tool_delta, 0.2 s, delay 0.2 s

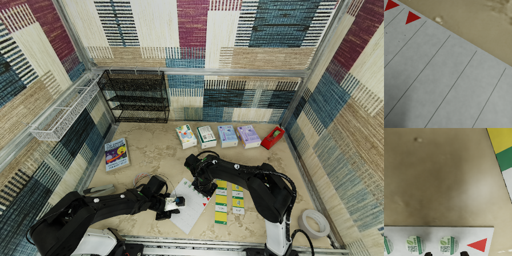R 50 805 343, 0 100 -1, 81 -1 -58, 23. L -75 818 263, 66 75 -2, -3 1 -100, 0. Camera 834, -1 72 69, 100 1 0

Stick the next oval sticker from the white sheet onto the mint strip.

R499502514500501501501 L493503501499497498500
